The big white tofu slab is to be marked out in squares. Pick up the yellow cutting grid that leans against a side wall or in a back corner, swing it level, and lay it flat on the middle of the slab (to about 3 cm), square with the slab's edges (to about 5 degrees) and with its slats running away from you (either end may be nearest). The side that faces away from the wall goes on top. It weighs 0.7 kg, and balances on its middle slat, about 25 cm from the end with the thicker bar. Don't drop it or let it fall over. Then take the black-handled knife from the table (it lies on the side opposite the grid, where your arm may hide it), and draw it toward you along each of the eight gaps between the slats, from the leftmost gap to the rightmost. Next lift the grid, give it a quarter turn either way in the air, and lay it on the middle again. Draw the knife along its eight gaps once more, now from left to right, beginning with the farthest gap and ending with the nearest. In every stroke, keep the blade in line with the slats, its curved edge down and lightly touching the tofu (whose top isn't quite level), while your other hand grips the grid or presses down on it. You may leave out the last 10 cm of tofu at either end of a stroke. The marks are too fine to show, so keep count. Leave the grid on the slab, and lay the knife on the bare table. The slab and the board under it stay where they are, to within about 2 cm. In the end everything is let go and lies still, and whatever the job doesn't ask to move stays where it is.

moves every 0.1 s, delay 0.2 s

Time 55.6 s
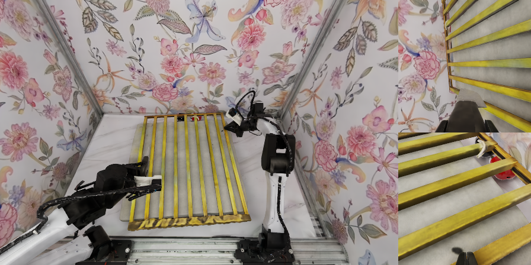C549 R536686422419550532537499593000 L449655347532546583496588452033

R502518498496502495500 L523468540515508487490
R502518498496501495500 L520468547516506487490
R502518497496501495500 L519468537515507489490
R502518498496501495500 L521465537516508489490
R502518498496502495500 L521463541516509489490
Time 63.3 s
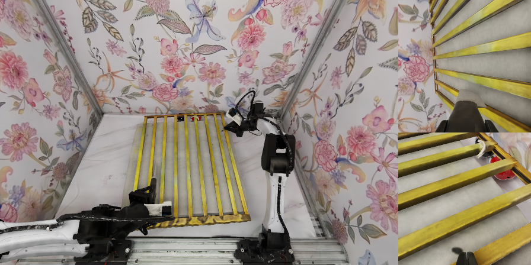C549 R536686422419550532537499593000 L458668326532545583497588453033

R502518497496501495500 L490513475491497504490
R502518498496502495500 L490513476491497503490
R502518498496502495500 L490512477491496503490
R502518498496501495500 L489513477491496504490
R502518497496501495500 L489513477491496504490
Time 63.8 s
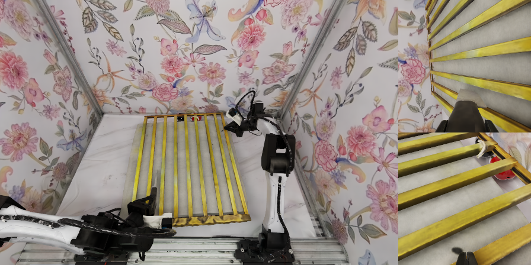C549 R536686422419550532537499593000 L460667316534548581497587450033

R502518498496502495500 L488514476490495504490
R502518498496502495500 L487515475489495504490
R502518498496502495500 L487515474488494504490
R502518497496501495500 L486515473488493504490
R502518497496501495500 L487514472487493504490
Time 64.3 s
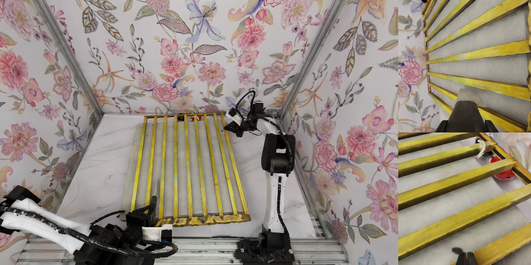C549 R536686422419550532537499593000 L461666307535550580496586449033

R502518498496502495500 L488513471487492504490
R502518498496502495500 L489513473488493504490
R502518498496501495500 L490514475489493503490
R502518497496501495500 L491508484493495502490
R502518498496501495500 L494501491497497501490
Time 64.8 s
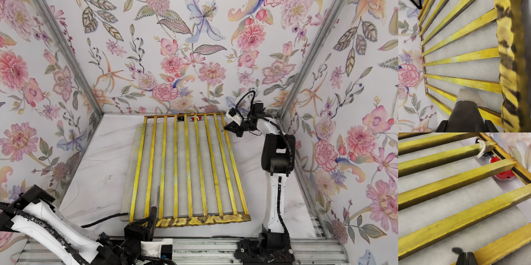C549 R536686422419550532537499593000 L462666297536552578493584447033

R502518498496502495500 L495480498498496501490
R502518498496502495500 L496459503499496502490
R502518498496501495500 L494464505501497503490
R502518497496501495500 L489476510506498507490
R502518498496502495500 L485492513509499509490
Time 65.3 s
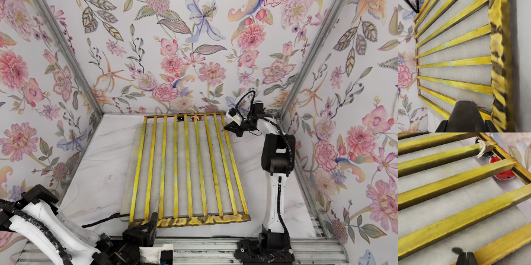C549 R536686422419550532537499593000 L464659292538556573499580439033

R502518498496502495500 L486495513509499509490
R502518498496501495500 L487495512508499508490
R502518497496501495500 L488495512508499508490
R502518498496502495500 L489495511507499507490
R502518498496502495500 L491496509507499506490
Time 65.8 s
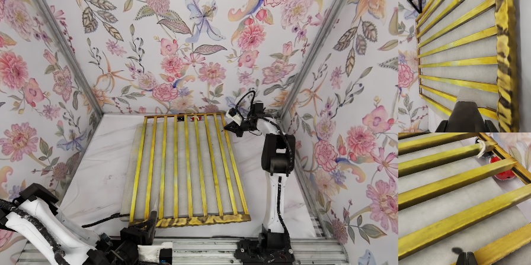C549 R536686422419550532537499593000 L464656293537557574498580440033

R502518498496501495500 L493497507506500504490
R502518497496501495500 L496497505504500503490
R502518498496502495500 L498498503503501502490
R502518498496502495500
R502518498496501495500
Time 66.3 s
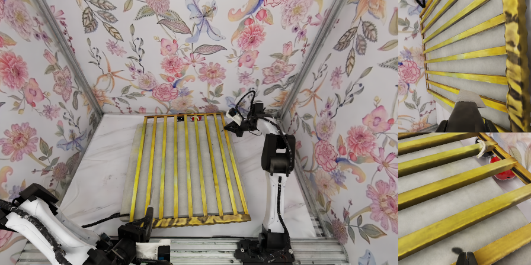C549 R536686422419550532537499593000 L461655295534555577495582443033

R502518497496501495500
R502518498496501495500
R502517498496502495500
R502518498496502495500
R502518498496501495500 L505498505502502499490
